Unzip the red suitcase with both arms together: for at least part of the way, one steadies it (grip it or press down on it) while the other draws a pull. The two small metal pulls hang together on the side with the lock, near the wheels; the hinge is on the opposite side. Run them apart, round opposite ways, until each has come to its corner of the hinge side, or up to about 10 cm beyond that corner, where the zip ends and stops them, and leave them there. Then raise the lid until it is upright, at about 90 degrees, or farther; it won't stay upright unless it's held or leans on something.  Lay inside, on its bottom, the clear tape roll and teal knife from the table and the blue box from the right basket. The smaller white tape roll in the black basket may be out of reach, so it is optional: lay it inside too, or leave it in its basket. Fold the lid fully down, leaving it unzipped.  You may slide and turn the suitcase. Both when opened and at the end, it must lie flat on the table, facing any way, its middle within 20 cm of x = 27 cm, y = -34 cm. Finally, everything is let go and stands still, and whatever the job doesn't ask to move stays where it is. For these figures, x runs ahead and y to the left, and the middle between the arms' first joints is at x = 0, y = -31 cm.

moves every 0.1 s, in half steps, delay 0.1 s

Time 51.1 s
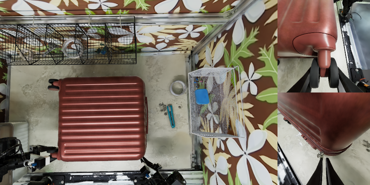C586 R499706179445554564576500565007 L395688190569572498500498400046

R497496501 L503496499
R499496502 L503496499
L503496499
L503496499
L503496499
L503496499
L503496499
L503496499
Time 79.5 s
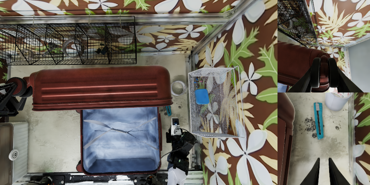C586 R547724216509585552599488504021 L413611262575503566499400505046

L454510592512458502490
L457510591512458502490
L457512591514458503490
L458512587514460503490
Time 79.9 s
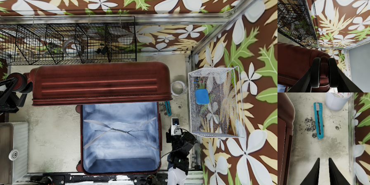C586 R547724216509585552599488504021 L413611265573505568499400507046

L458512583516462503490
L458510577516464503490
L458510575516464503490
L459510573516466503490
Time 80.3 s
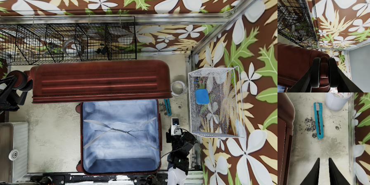C586 R547724216509585552599488504021 L413611266572505570499400508046

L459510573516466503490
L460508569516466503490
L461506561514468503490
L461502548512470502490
